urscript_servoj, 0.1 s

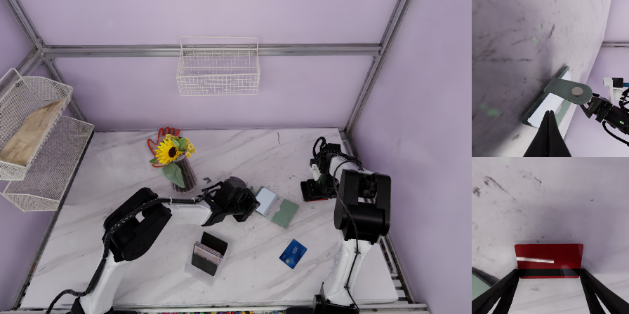R joints -10 117 78 -44 -2 -16, 395 -366 15, 14 2 -99, 10 -100 -1, 84. L joints -48 130 80 9 7 -87, 364 -143 25, 40 -65 -64, 40 -51 76, 0. Camera -115 -65 882, 63 -1 -78, -2 -100 0
servoj([-0.1830, 2.0382, 1.3667, -0.7594, -0.0407, -0.2715]) # right
rq_move(30) # right
servoj([-0.8393, 2.2773, 1.4007, 0.1635, 0.1289, -1.5237]) # left
rq_move(255) # left

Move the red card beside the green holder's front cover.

servoj([-0.1859, 2.0346, 1.3777, -0.7631, -0.0415, -0.2744]) # right
rq_move(46) # right
servoj([-0.8403, 2.2820, 1.3963, 0.1248, 0.1095, -1.5305]) # left
rq_move(254) # left
